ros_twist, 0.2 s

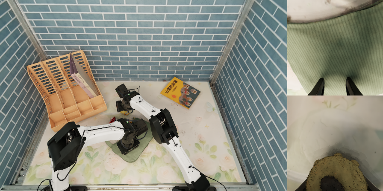R 490 67 20, 38 27 -89, 28 -95 -17, 63. L 206 16 34, 1 0 -100, 54 -84 0, 37. Camera -127 -59 891, 64 0 -77, 0 -100 0

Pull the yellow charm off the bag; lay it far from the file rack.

right_twist: {linear: {x: -0.012, y: -0.018, z: 0.034}, angular: {x: 0.00, y: 0.04, z: 0.00}}
right_gripper: {position: 0.058}
left_twist: {linear: {x: 0.000, y: 0.000, z: 0.000}, angular: {x: 0.01, y: -0.01, z: 0.00}}
left_gripper: {position: 0.036}
